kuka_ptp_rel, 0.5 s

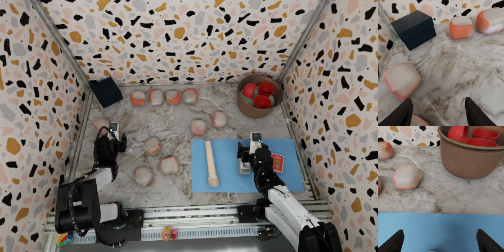R joints 11 50 10 13 11 4, 290 -280 111, 90 -1 -44, 0 -100 3, 86. L joints 7 80 20 34 3 12, 366 340 99, 90 5 -43, -3 -99 -17, 61. Camera -89 21 978, 49 -3 -87, -4 -100 1

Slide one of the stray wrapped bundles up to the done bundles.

R: PTP_REL {A1 9.25, A2 -9.29, A3 5.67, A4 -26.93, A5 5.93, A6 11.38}
R: GRIP(85.7)
L: PTP_REL {A1 8.36, A2 3.50, A3 13.41, A4 -21.27, A5 10.61, A6 15.27}
L: GRIP(59.8)
